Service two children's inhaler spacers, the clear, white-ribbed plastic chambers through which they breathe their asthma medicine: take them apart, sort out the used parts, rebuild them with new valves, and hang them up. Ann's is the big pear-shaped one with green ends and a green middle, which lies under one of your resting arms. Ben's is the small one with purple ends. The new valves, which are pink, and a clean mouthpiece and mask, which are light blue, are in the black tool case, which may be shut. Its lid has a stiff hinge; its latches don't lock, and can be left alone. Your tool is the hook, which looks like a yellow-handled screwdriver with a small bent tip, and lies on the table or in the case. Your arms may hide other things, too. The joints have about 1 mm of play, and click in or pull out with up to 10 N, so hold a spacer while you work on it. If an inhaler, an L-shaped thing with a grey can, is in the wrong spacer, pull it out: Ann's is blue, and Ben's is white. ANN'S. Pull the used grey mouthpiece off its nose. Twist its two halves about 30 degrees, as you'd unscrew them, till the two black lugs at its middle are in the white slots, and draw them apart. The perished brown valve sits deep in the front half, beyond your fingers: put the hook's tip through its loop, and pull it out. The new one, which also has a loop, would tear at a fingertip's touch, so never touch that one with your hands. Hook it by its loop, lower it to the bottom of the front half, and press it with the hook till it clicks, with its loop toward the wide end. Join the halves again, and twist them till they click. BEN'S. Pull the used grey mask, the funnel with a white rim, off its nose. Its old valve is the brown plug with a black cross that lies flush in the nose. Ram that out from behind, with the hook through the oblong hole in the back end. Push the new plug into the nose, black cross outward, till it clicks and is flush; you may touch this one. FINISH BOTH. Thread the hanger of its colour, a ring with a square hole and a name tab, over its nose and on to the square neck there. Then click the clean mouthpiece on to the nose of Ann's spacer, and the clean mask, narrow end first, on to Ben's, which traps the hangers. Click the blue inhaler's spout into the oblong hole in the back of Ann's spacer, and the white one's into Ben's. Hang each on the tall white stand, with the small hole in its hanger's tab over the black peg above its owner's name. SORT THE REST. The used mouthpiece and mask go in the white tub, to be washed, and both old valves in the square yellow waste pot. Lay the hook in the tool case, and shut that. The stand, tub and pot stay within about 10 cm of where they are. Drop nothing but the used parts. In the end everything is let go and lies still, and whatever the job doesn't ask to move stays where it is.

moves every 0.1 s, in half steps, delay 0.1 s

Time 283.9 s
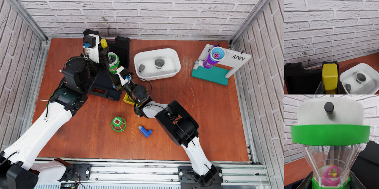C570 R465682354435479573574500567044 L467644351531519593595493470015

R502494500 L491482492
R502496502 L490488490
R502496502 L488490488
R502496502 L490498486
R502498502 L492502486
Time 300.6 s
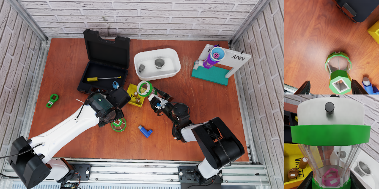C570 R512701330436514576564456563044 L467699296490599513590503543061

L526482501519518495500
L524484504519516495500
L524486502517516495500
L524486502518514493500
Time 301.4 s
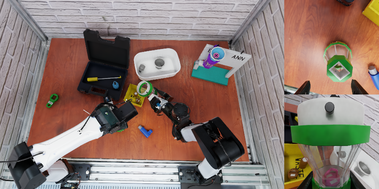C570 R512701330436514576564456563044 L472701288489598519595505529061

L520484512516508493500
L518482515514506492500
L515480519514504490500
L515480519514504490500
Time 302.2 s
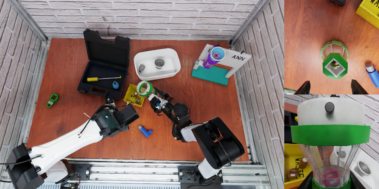C570 R512701330436514576564456563044 L474699288492597524597501526061

L505494507
L503496505
hold
hold
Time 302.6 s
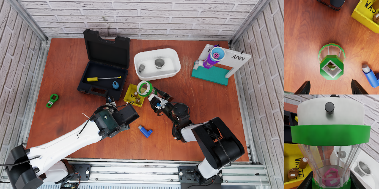C570 R512701330436514576564456563044 L474699289493596526597500525061

hold
L501512504
L502526511
L502538513
L498544510500500500500
L496544511
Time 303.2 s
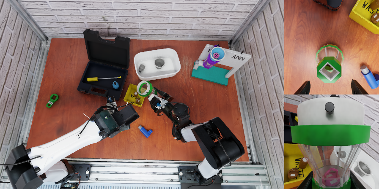C570 R512701330436514576564456563044 L475701290495596527597498524061

L496536509
L498530510
L497532508
L493536505495498505500
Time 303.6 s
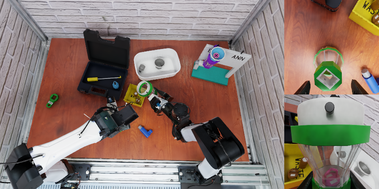C570 R512701330436514576564456563044 L475703291497596528597496524061

L491538504495498507500
L491540504495498507500
L491534503495498505500
L489528502495498505500
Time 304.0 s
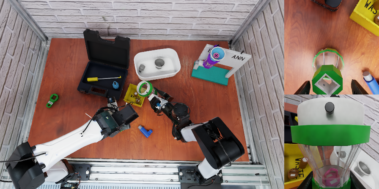C570 R512701330436514576564456563044 L475706292496596528597497524061

L491524503495498505500
L492522501495498505500
L492522499495498505500
L492522499495498505500
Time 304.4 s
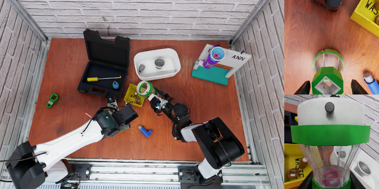C570 R512701330436514576564456563044 L475707292496596528597497524061

L492520499495498505500
L494512499
L498504500
hold
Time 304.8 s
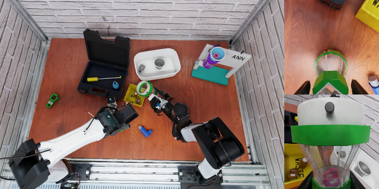C570 R512701330436514576564456563044 L474709292494596526597500525061

hold
hold
L500500498498500500460
L500500498498500500460
L500500498498500500460
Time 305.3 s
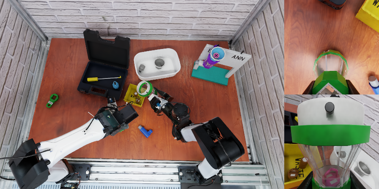C570 R512701330436514576564456563044 L474709292494596526597500525043

L500500498498500500460
L500500498498500500460
L497470495498500502490
L491442492495500503490
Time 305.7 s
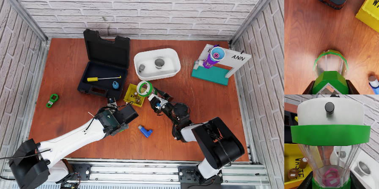C570 R512701330436514576564456563044 L474709292493596526597500525043

L493410507495498495490
L498388524497496485490
L499376540493492472490
L499368549491490462490
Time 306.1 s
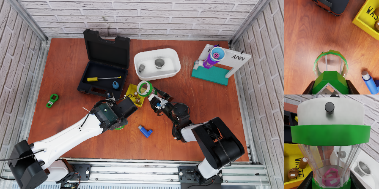C570 R512701330436514576564456563044 L473697297496597522596497529043

L506364556490492455490
L512368557490494454490
L528376560492498454490
L539390564492500456490
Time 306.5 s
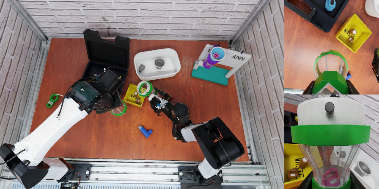C570 R512701330436514576564456563044 L472677309515597522590478537043

L552408562494500456490
L560418564498498455490
L560440549499500459490
L558454539502498464490
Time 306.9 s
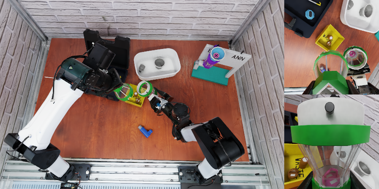C570 R512701330436514576564456563044 L478663323534592521582460541043

L552466528504498468490
L546466527505498472490
L538464525508498477490
L535472522509498481490
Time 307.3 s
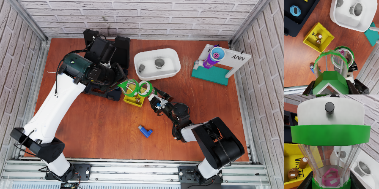C570 R512701330436514576564456563044 L482663325541589519578455543043

L532480516509498483490
L532486514509500485490
L533492510506500487490
L533492506506502487490
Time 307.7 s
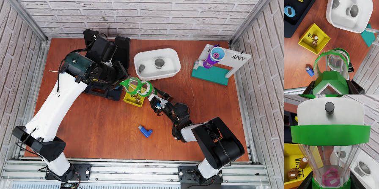C570 R512701330436514576564456563044 L484663327543588521576452544043

L533492506506502487490
L532490504506502489490
L532482504508502489490
L528478503508502489490
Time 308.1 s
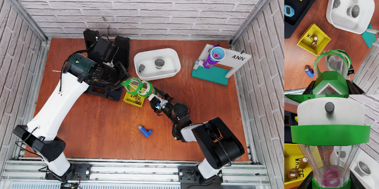C570 R512701330436514576564456563044 L485665328543588520576452544043

L526480505508502489490
L522480504508502489490
L522480504508502489490
L518482501506502491490
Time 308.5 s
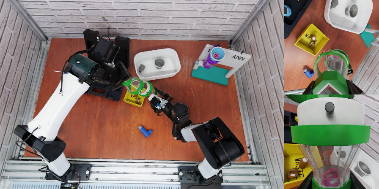C570 R512701330436514576564456563044 L486665328544587521575451544043

L514482501505502493490
L506484499503500494490
L502486498
L498488498
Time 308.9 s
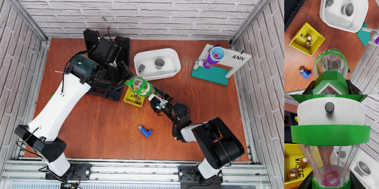C570 R512701330436514576564456563044 L489664328547585522574448543043

L498490498
L498490498
L496490497
L498490500
L498494500
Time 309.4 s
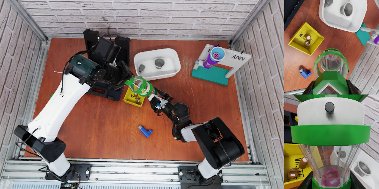C570 R512701330436514576564456563044 L488663328548585523574447542043

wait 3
L504504499
L507508497
L507510497
L509514497
L511518498
